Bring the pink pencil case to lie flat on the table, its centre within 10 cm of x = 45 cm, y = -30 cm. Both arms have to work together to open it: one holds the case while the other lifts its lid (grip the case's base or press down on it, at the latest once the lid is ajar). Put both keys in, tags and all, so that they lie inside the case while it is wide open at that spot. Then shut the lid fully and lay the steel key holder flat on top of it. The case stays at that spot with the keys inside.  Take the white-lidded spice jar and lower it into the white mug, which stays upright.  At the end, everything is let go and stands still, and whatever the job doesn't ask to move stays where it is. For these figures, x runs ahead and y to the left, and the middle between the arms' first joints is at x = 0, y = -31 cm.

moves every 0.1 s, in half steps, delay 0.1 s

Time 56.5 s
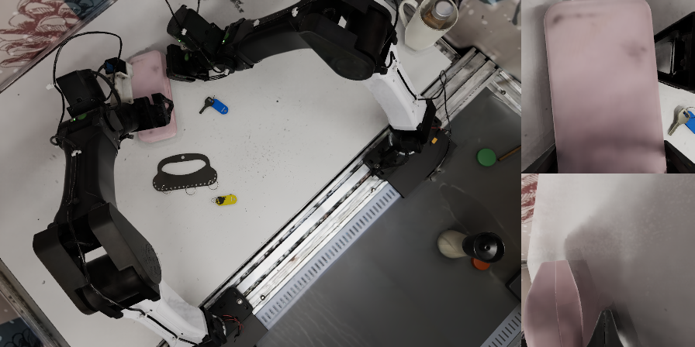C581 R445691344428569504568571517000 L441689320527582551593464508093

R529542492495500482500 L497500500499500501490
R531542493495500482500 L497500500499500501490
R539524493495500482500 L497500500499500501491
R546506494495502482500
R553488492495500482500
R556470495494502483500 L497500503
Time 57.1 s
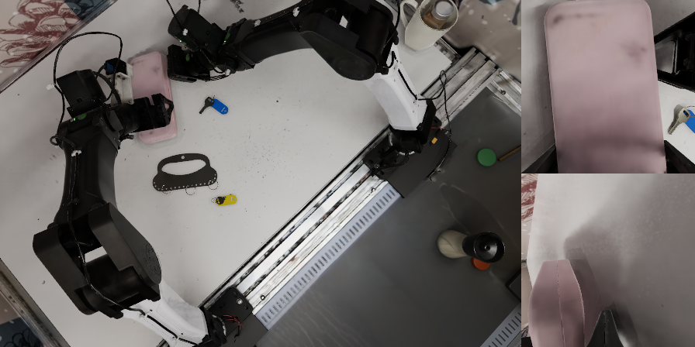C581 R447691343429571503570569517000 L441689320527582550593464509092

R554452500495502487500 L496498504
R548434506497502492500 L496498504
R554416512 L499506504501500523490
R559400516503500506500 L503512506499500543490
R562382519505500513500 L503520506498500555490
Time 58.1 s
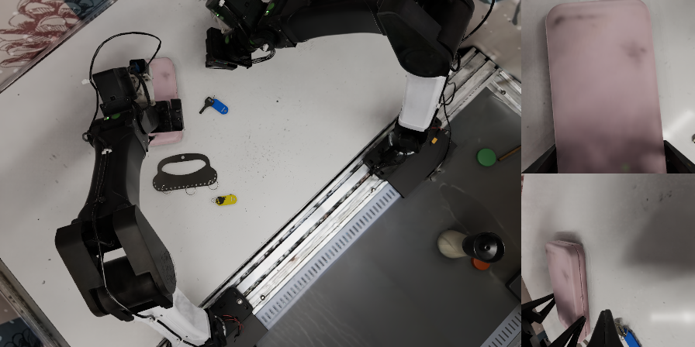C581 R474677344439579501578561512000 L441693319503589546599493508092

R490440505505496515500 L491500510507500507514
R487444505505498515500 L493500510506500505500
R485442508506498517500 L493498510506500505500
R485442508506498517500 L496498507
R485444508506498517500 L499494504501494501500
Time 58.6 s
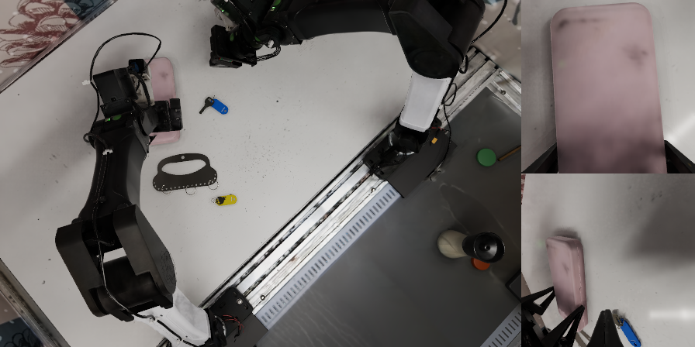C581 R475676344438579500578561513000 L440693320500588548600496508093

R486454509506500514500 L499488501501490499500
R486470509505500510500 L501490501501490499500
R488484508503500506500 L504490501501492499500
R492492506 L504490501
R492492506 L506488500
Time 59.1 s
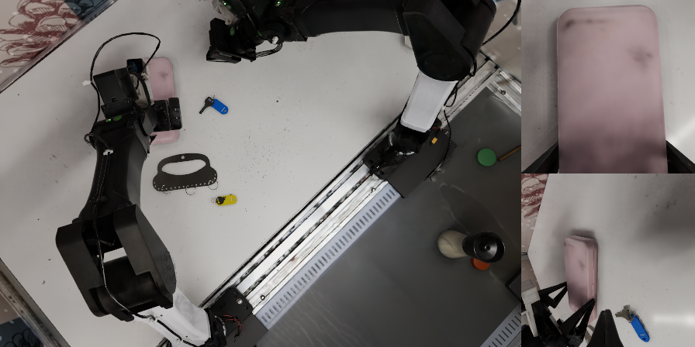C581 R473671344434576501575565515000 L439693320498588548599497511093

R493496505 L507488501
R496500502 L507488501
L506490500
R500506500 L504494501
R500506500
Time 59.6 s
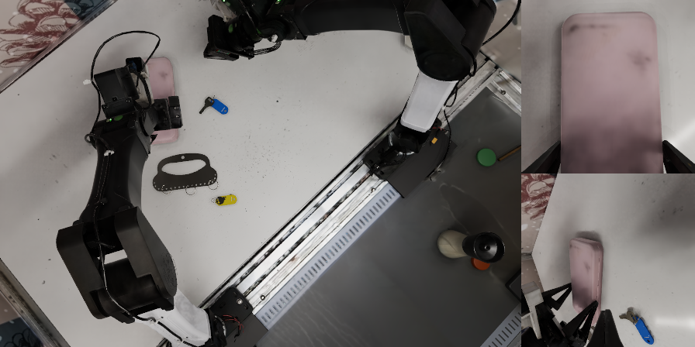C581 R473669345433574502574566515000 L439691320497587549599497513093

R500506500 L503502497
R501506499 L503502497
R501506499
R501506499
R501506499
R501506499
R501506499
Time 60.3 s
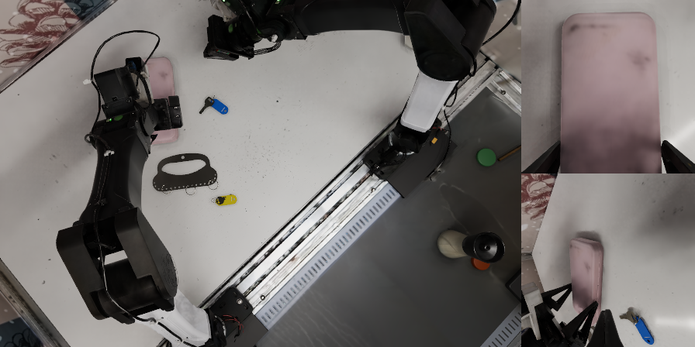C581 R473669345433574502574566515000 L440691320497588548599496513093

R501506499
R501506499
R501506499
R501506499
R500506500
R501504501
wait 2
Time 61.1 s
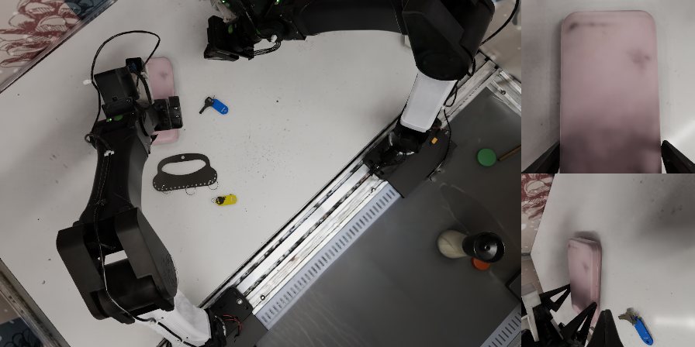C581 R473670345434575502574565515000 L440691320497588548599496513093

hold
R487508499 L500500503500500500490
R474516498 L500500503500500500490
R460522499 L500500503500500500493
R455522499 L500500503500500500494
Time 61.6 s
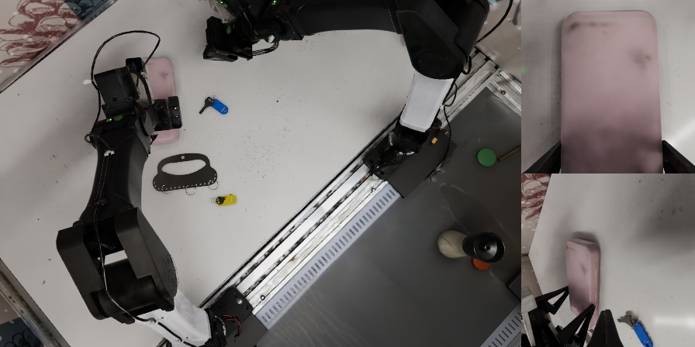C581 R470674346435576501575564515000 L440691320497588548599496513090

R450516498502500504500 L499492501502500483494
R450512498 L496486502504500463504
R449512499 L493480502506500449500
R449514499 L485480502506498440500
R450514498502500504500 L489494500504498455500
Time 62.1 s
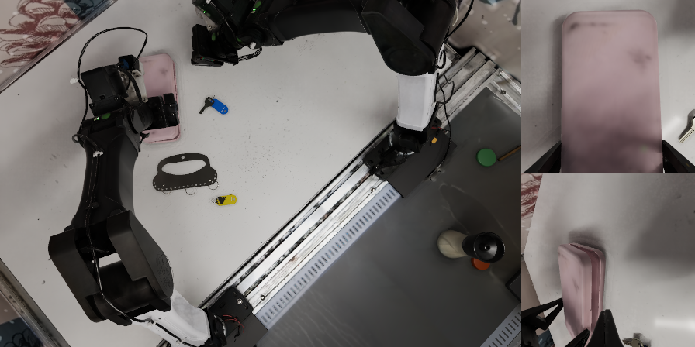C581 R462678345435576500575564516000 L439686321512585552597478513090

R450516498 L504512498499502469500
R453514498 L513524495496504480500
R455514496 L514524499497504486500
R459512495 L506520503498502490500
R460512496 L502520504498502493500
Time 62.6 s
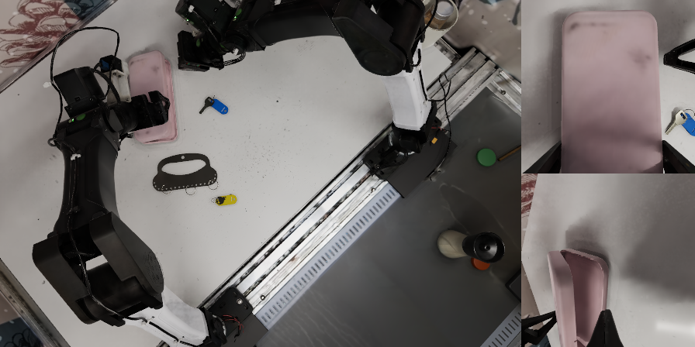C581 R454683345435576500575564517000 L440686320522583552593467513090

R463510496 L500516503
R464510497 L499510501
R473506497
R483500498
R490496499
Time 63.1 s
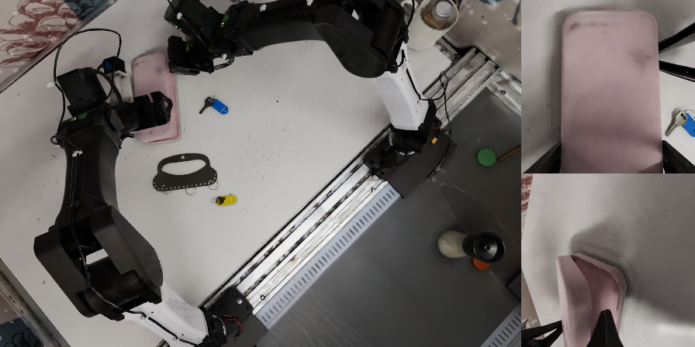C581 R449686344435576500574564517000 L441688320525582551593465512090

R492494500
R492494500
R492494500
R493496499
R494498497
hold
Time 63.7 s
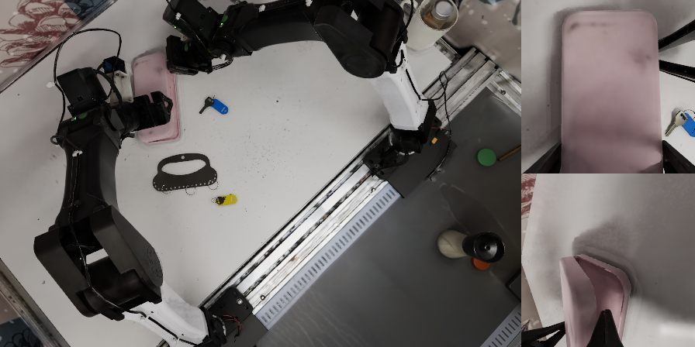C581 R448685344434575501574565516000 L441688320525582551593465512090

hold
hold
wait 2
R491506498
R483514498
R479522497
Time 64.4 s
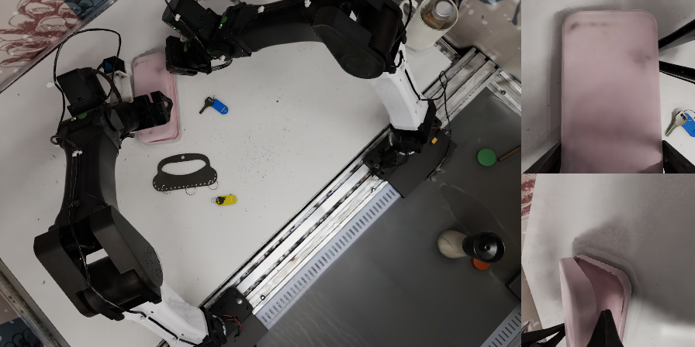C581 R447686344434575501574565516000 L440688320524582551593465513090

R477526495
R483526495
R486524498
R500526500 L504500501
R511534500
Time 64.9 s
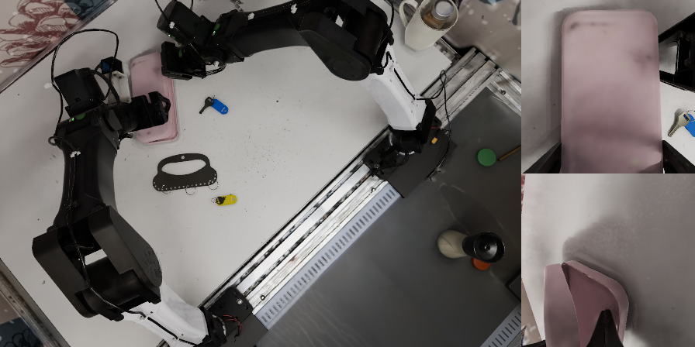C581 R444690344433574502573566516000 L439688320523582551593465514090

R523542499 L506500500500502500514
R533550500 L506502500
R534550499498498493500 L507502501
R537550496497498489500 L506502500
R538550494495498485500 L506502500
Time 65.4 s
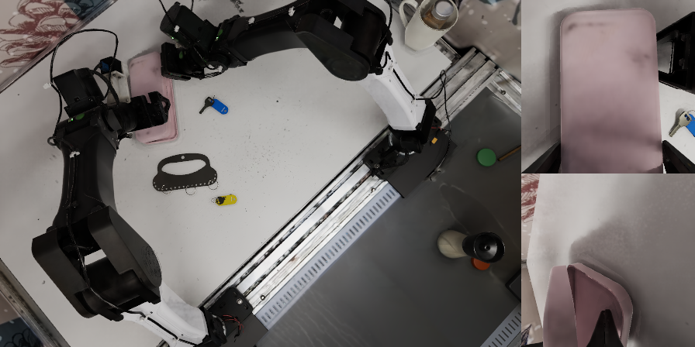C581 R442690344428569503569570518000 L439688320523582551593466513092

R539550493495498482500 L506502500
R539550493495498482500 L506500500
R538550491495498482500 L506502500
R538550491495498482500 L506502500
R538550491495498482500 L506502500
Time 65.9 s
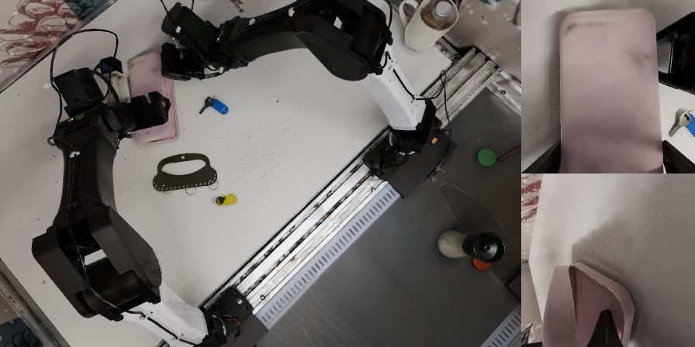C581 R442690344427568503568571518000 L439688320523582551593466513092

R538550491495498479500 L506502500
R538550491495498479500 L504502501
R538550491495498479500 L503502500
R538550491495500479500
R538550491495500479500
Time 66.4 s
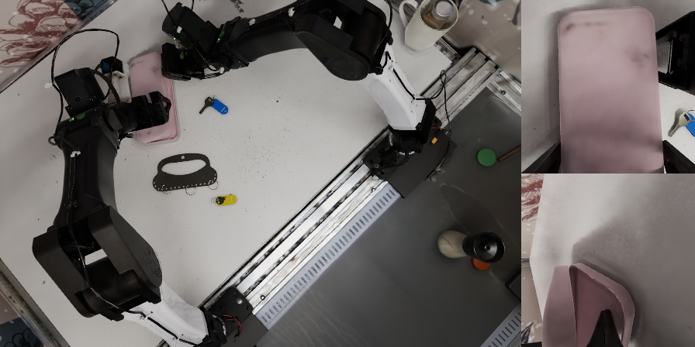C581 R442690344427568502567572519000 L439688320523583551593465513092

R538550491495500479500
R538550491495500479500 L500498500500492500500
R538550491495500479500 L499494499500486500500
R538550491495500479500 L494482497499488504500
R538548491495500479500 L491468495500492508500
R538550491495500479500 L493458490498494526500
R538550491493500478500 L497448486498496541500
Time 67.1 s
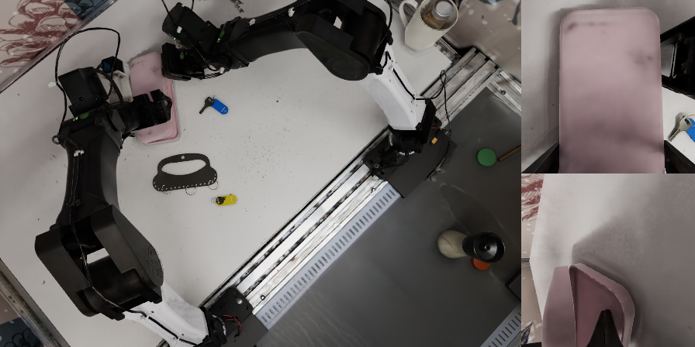C581 R442690344427568502567572519000 L440689321520584551593467517092

R538550491493500478500 L506444478496496564500
R538550491492500479500 L512440475499496581500
R538550491495502479500 L512442475501498593500
R539554495493504478500 L517454475496502599500
R540558498495506476500 L510484477494506578500
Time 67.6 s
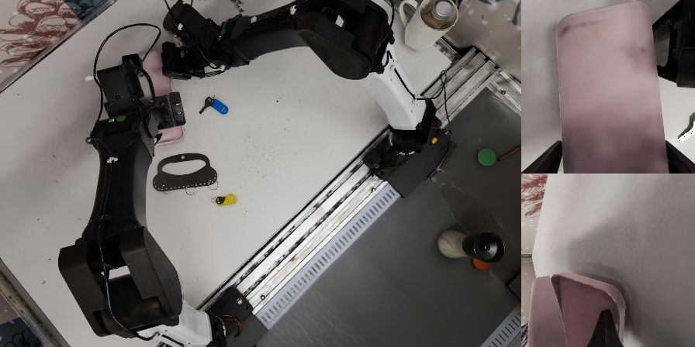C581 R443689344426567499566573521000 L442683318481585549597509522093

R535556497495508476500 L499514477491508554500
R534558499496512475500 L478518474489510539500
R534558499496514475500 L461516472486510530500
R535558497496512475500 L451502471487508520500
R535558497496512475500 L443490470487506518500
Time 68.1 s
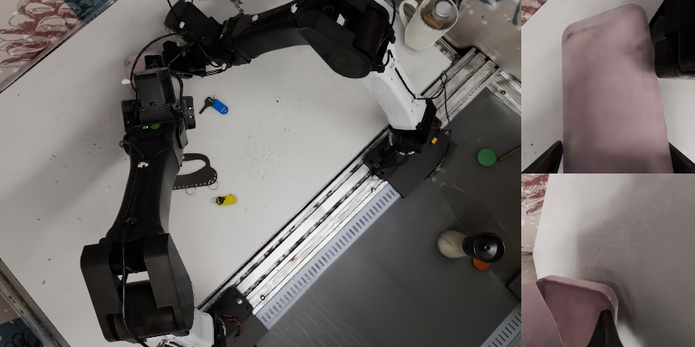C581 R443689344425567499565573521000 L440682318467580550594528518093

R537558498496510475500 L439476469488504510500
R537558498495510473500 L432462468490500505500
R538558500495508476500 L417446470496496499500
R538558500495508476500 L404426477504494493500
R538558500495506476500 L400424482508494488500
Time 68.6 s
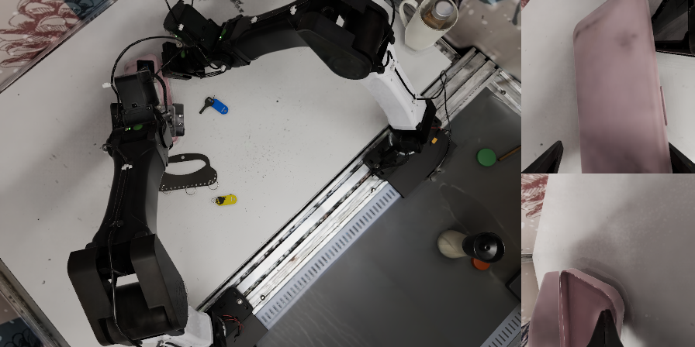C581 R442689344426567500566573520000 L434683314472585546596524513093

R537558498495506476500 L399428480508494485500
R538556497495506476500 L396444478508494485500
R537556496495504476500 L398462475506496484500
R537556496495504476500 L404488474503498481500
R537556496495504476500 L413510477502500480500
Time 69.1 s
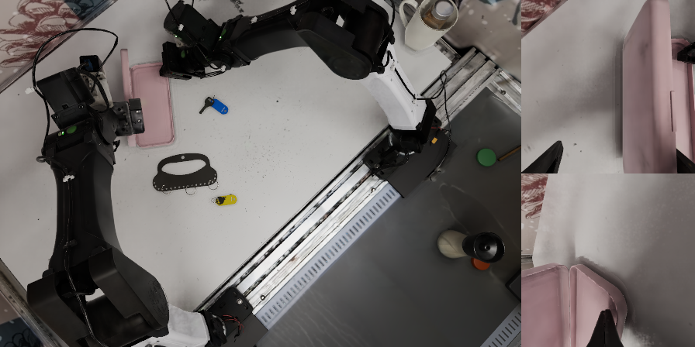C581 R442689344426567500566573520000 L417675313482584551598510517093

R537556496495504476500 L424524479501500482500
R537556496495504476500 L434528477499500483500
R537556496495504476500 L441522481501500487500
R537556496495504476500 L443518486502500489500
R537556496495504476500 L453508487503498494500
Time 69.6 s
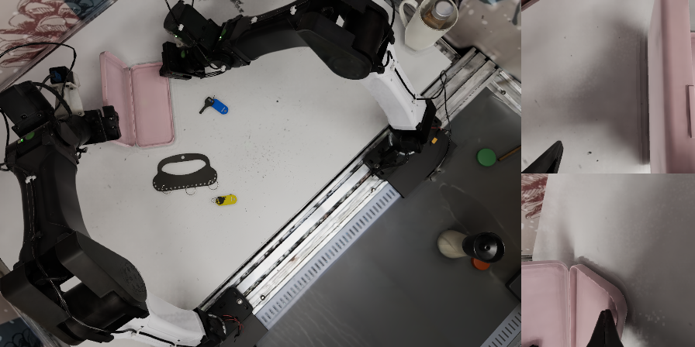C581 R442689344426567500566573520000 L408682311495586551599496517093

R537556496495504476500 L463498487
R537556496495504476500 L471490487
R537556496495504476500 L474486490
R537556496495504476500 L473488488500496506500
R537556496495504476500 L471488487500496506500
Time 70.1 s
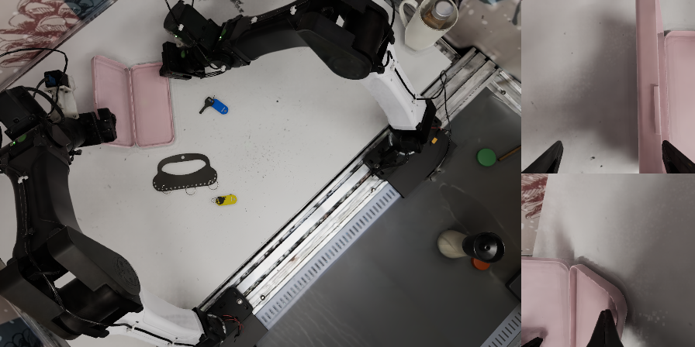C581 R442689344426567500566573520000 L407684310498586552598493516093

R537556496495504476500 L473488488500496506500
R535556494495504476500 L478490491499496504500
R535556494495504476500 L488492495
R537556496495504476500 L496496499
R537556496495504476500
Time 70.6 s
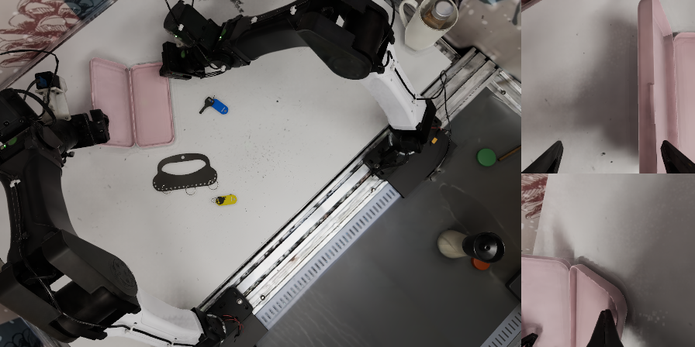C581 R442689344426567500566573520000 L404682309496585552598494517093

R537556496495504476500
R537556496495504476500
R537556496495504476500
R537556496495504476500
R537556496495504476500
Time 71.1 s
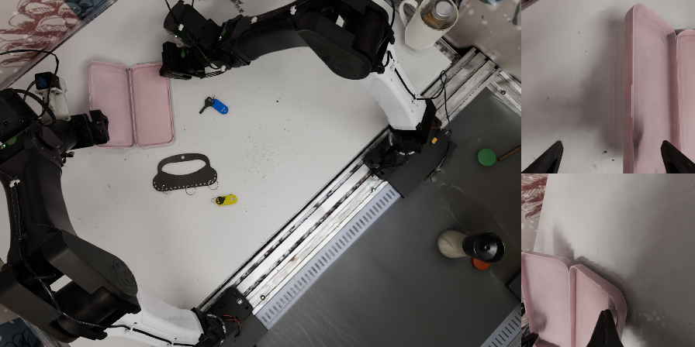C581 R442689344426567500566573520000 L403682309495586551598495518093

R537556496495504476500
R537556496495504476500
R520538496495504476500 L501474501
R503518497495504476500 L500448500
R489496500495504476500 L510428493500498500500
R477470501496504483500 L522420482500496500500
R482436499498504490500 L559446451491466498460
R486404498 L585466431487436496460
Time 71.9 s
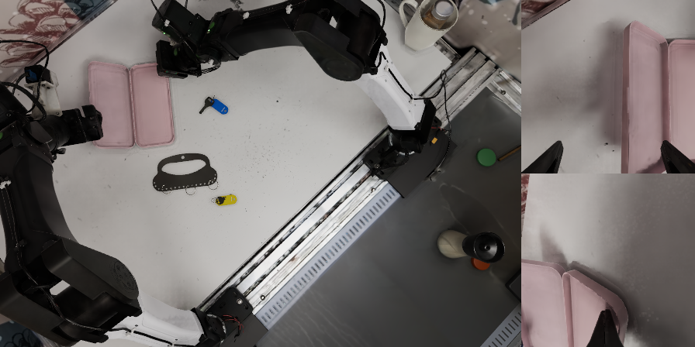C581 R442690345436576500575564517000 L404673308493586550598496521075

R487372496500500506500 L607498416484414491478
R484344496502500513500 L602518415483400489500
R509352478509486505540 L584532411484390488500
R537360463517474496540 L577536405484384488500
R565388443530460485537 L580538397485382486500
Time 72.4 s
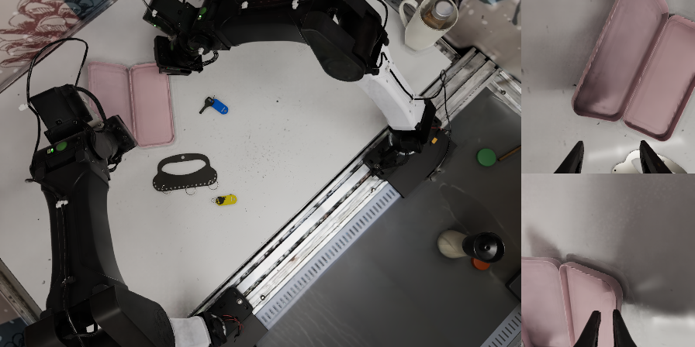C581 R447684342446584498583553518039 L427675293478592531575496566053

R584418435539448476514 L584538393487380485500
R602452430547442467507 L587540390488380484500
R607474433552438464500 L588542386486380482500
R605482442559440468500 L590542384489382482500
R597476450563440476500 L593542384491382481500
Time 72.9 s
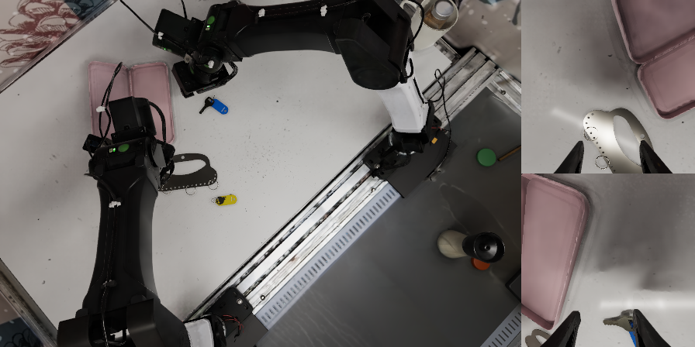C581 R469684328474596505581519556052 L446681278476597510520495598053

R569466466558450490500 L582538393491396483500
R543458480550460502500 L571534405494408483500
R504448498533476514500 L548524430494436489500
R478442509521488522500 L527516449493458493500
R461438513512496525500 L514508461493476496500
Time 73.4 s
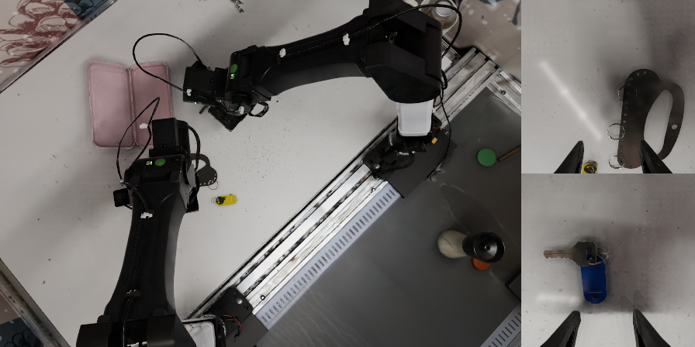C581 R484688321486596523564491576052 L458686267480598500473494596053

R461440510507498525500 L510508463490486496500
R465442506505498524500 L510508463490492496500
R465442503502498524500 L510508463489494498500
R468448503502500521500 L507508466489496498500
R476462502502500515500 L506506476491498498500
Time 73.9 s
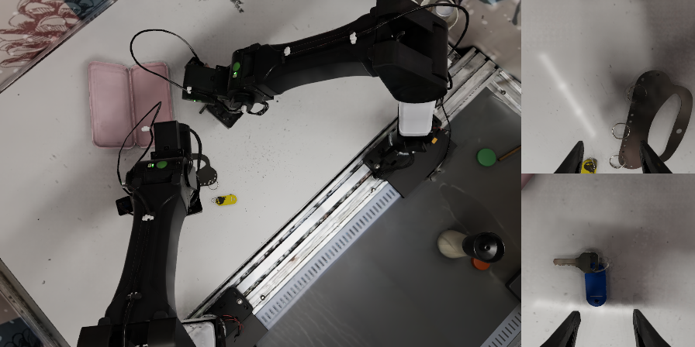C581 R481682322478594526564494577052 L459686264482598497467497594053

R484482499500500508500 L504502487
R490494499 L501500493
R493496499 L501500499
R493496499
R496498499
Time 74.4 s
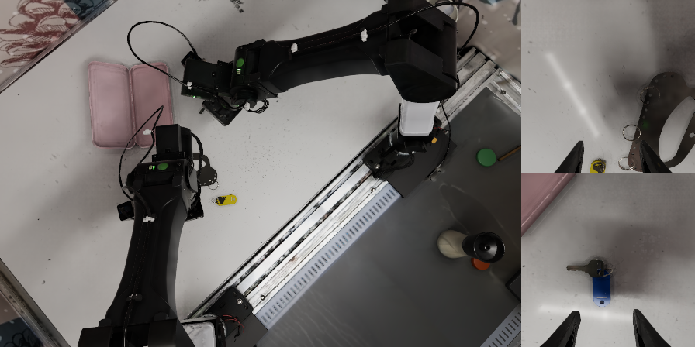C581 R479680322475593526564495577052 L459686262482598495467499594053

hold
hold
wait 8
R501522496499496499500
R501540496499492499500
R503548494500492497500
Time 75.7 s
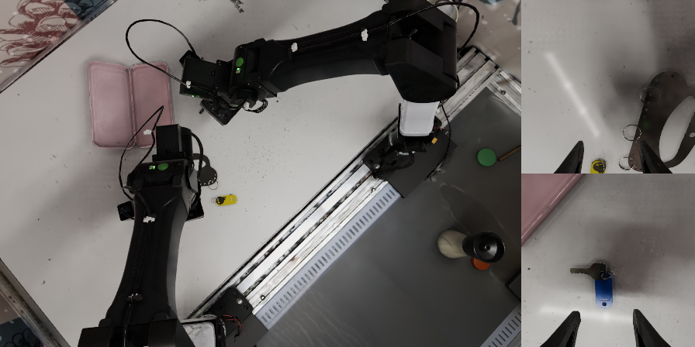C581 R478680322473593526563497577052 L459686262482598495467499594053

R508554494500494494500
R506550497498496496500
R506552497500496494500
R508552497498496493500
R508552497498498493500
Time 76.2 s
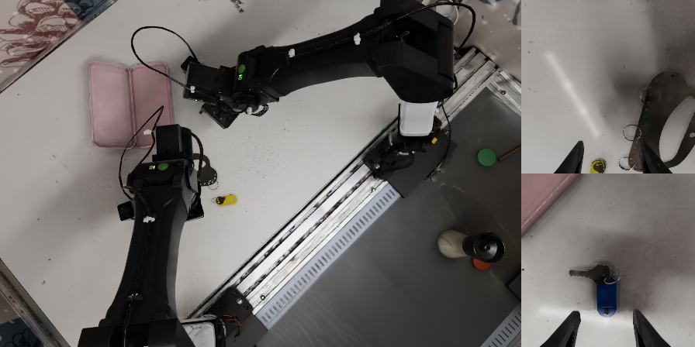C581 R478685322472592526562497579052 L459686262482598495467499594053

R510552498498498493500
R511552500498498493500
R513546498498498493500
R513538498498498493500
R511532500498500493500
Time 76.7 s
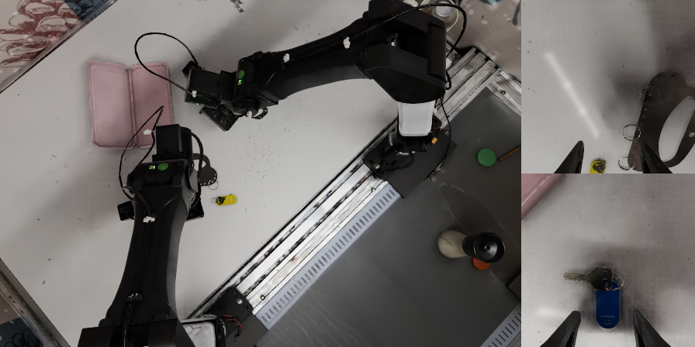C581 R478688321471592526561497579052 L459686263482598495467498594053

R511530500498500493500
R513530498498500493500
R513526498498500493500
R511518500498500493500
R511518500498500493500
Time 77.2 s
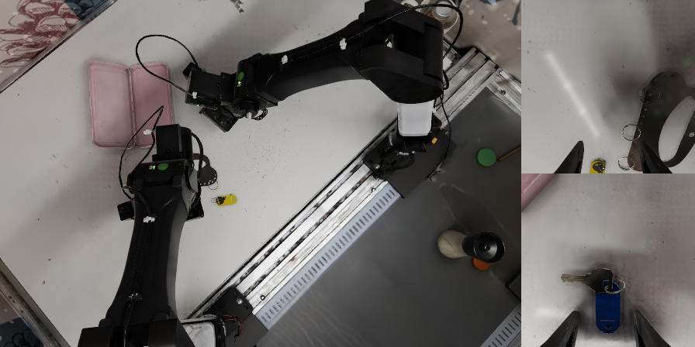C581 R478690321472592526561497579052 L459686263482598495467498594053

R511518500498500493500
R511518500498500493500
R511518500498500493460
R511516500498500493460
R514518499498500493476
R518512498500500492489
R518512498500500492489
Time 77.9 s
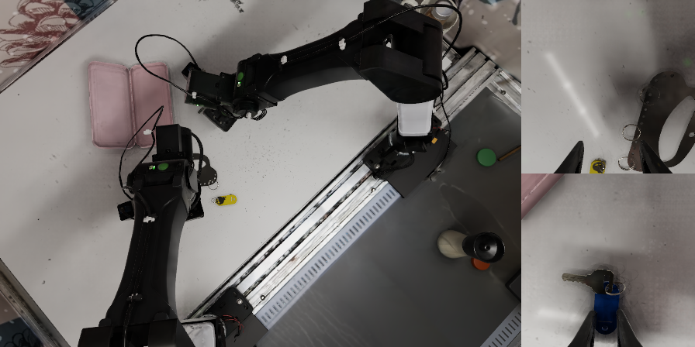C581 R477690321471592526561498579021 L459686263482598495467498594053

R517512499500500492489
R517512499500500492490
R517512499500500492490
R517512499500500492490
R517512499500500492490
R517512499500500492490
R517512499500500492490
R506488500500500492490
R496466502500500492490
R496434502500500492490
R494404500
R494382500
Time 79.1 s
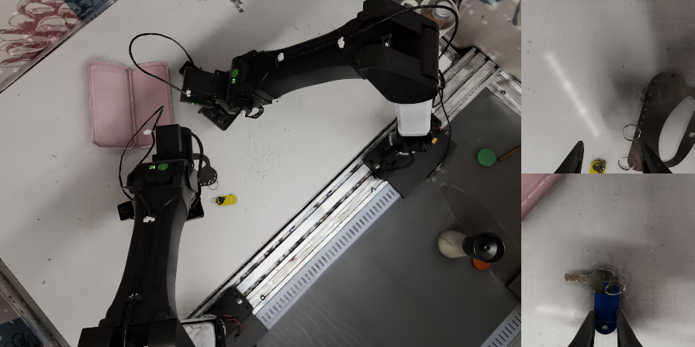C581 R476686322475594525561495579021 L459686263482598495467498594053

R497368500
R458378505503474508490
R421390509506450517490
R389420512508426524490
R376458514508414524490
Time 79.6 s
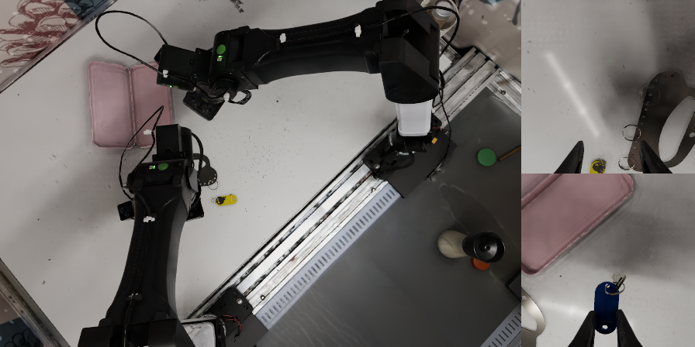C581 R463669322464591519541497591021 L459686263482598495467498594053

R373492517508408524490
R369496516507404528490
R381490508504420528490
R398480502503436530490
R433470496502458524490
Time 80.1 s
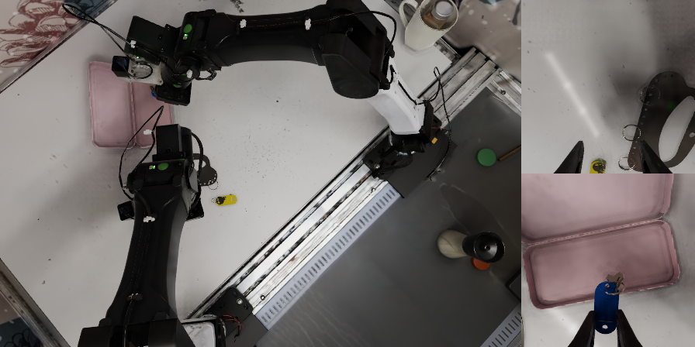C581 R444676325453588501500498600021 L459686263482598495467498594053

R462462495502474518490
R477456498502486515490
R479452502501492514490
R479454505501496514490
R479454505501498514490
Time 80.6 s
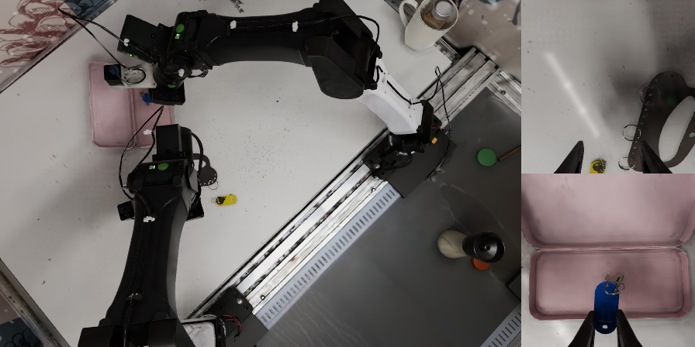C581 R441676323450587496488498599021 L459687263482598495467498594053

R483462506500500511490
R490472505500500508490
R493478505500500506490
R497482503
R497482500
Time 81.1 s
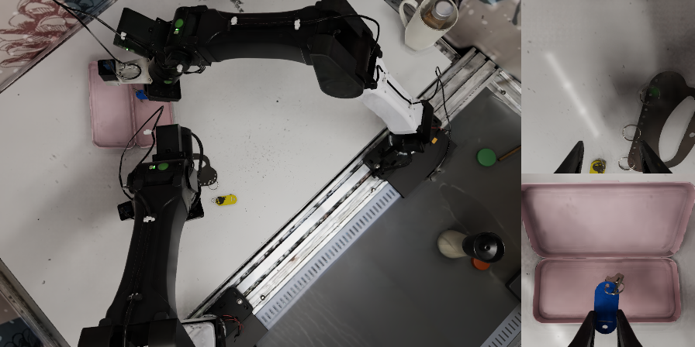C581 R439673324447585496488497599021 L459687263482598495467498594053

R500488500
R500488500
R500488500
R500490500
R500490500
R500490500
R500490500
R500492500
R500496500
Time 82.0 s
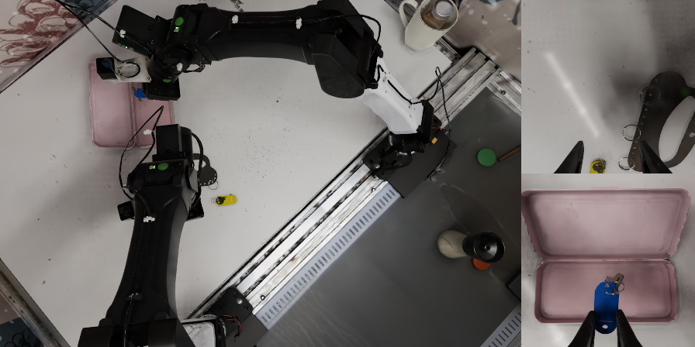C581 R439672324447584496488497599021 L459687263482598495467498594053

hold
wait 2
R498516509
R495532517
R493544529
R490558537
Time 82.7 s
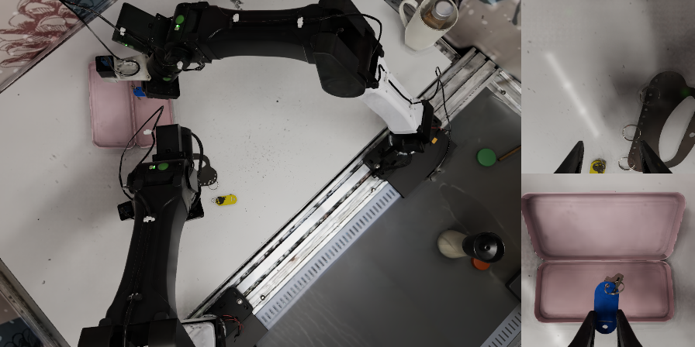C581 R439671326445583497489496599021 L459687263482598495467498594053

R491566543
R491578546497498494490
R493590540495498493490
R496598534497496492490
R497596521497496492490
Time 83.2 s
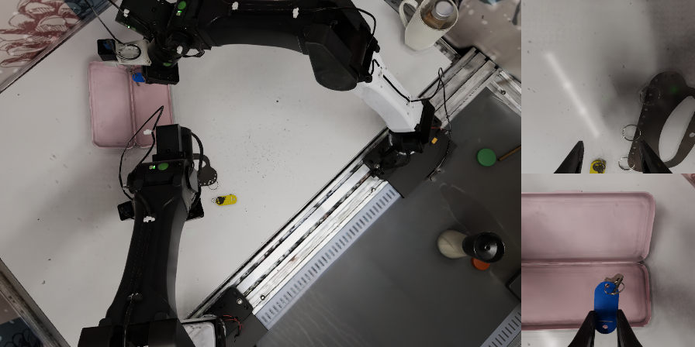C581 R437676335444583497490496599021 L459687263482598495467498594053

R496590510498496493490
R496584502497496494490
R499584499497498494490
R503582497495498493490
R508584497495498490490
